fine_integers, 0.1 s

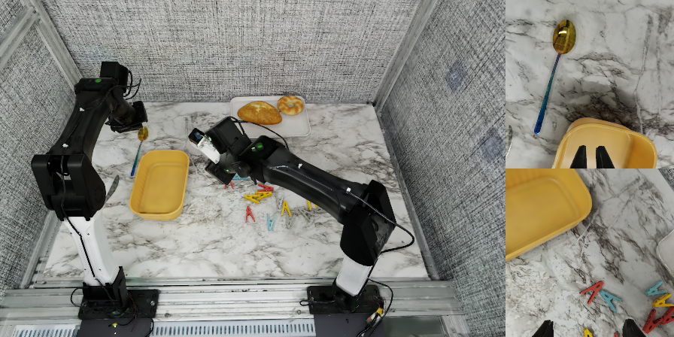R 320 38 205, 51 39 -77, 79 -56 24, 46. L 481 293 177, 37 -4 -93, 26 -95 14, 9. Camera -158 -32 886, 56 -3 -83, -2 -100 2
32034,3754,20525,-24985,-14227,-10218,4575,48125,29321,17665,29621,4377,5669,861

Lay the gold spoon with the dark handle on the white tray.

31372,5092,20251,-25043,-14301,-10295,4506,50414,32335,12332,30829,902,4822,3388
